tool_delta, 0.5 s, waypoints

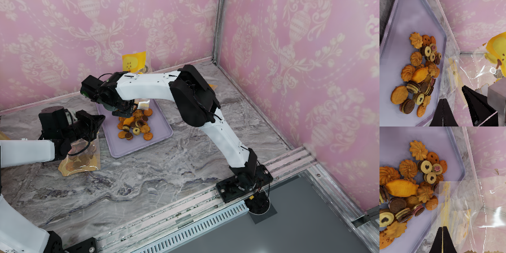R -239 571 579, -1 72 70, 17 -69 71, 3. L -337 585 514, 37 39 84, 27 -91 31, 0. Camera 712, 0 78 63, 100 1 0

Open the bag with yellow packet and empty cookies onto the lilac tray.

R489512490518507533497 L479530575485480475500
